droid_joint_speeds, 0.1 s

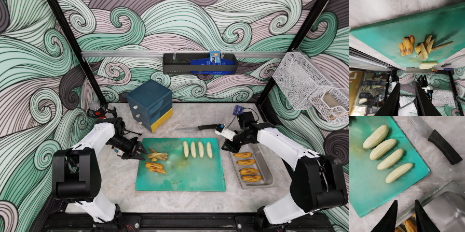R joints 6 95 65 -45 -20 -44, 337 -207 94, 22 37 -90, 81 -58 -4, 35. L joints 3 99 70 -74 42 -72, 265 206 124, -13 -67 -73, 98 -18 -1, 29. Camera -58 58 799, 65 0 -76, 0 -100 0

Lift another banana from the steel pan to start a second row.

[-0.44, 0.22, 0.33, -0.59, -0.22, -1.15, 0.64, 0.00, 0.00, 0.00, 0.00, 0.00, 0.00, 0.69]
